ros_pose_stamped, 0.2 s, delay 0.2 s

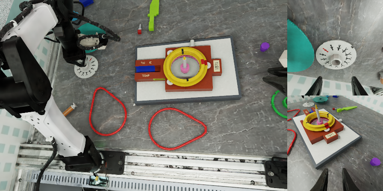R 254 -213 113, 46 75 -47, 85 -52 0, 24. L 353 392 71, -6 17 -98, -95 -31 0, 45. Camera -1 3 712, 31 21 -93, 7 -98 -20
right_pose: {position: {x: 0.2543, y: -0.2132, z: 0.1127}, orientation: {x: -0.748, y: -0.419, z: -0.449, w: 0.252}}
right_gripper: {position: 0.0235}
left_pose: {position: {x: 0.3531, y: 0.3921, z: 0.0707}, orientation: {x: -0.805, y: 0.586, z: 0.073, w: 0.053}}
left_gripper: {position: 0.0450}

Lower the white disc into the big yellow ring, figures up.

right_pose: {position: {x: 0.2542, y: -0.2132, z: 0.1127}, orientation: {x: -0.748, y: -0.419, z: -0.449, w: 0.252}}
right_gripper: {position: 0.0237}
left_pose: {position: {x: 0.3549, y: 0.3948, z: 0.0370}, orientation: {x: -0.800, y: 0.593, z: 0.073, w: 0.053}}
left_gripper: {position: 0.0444}
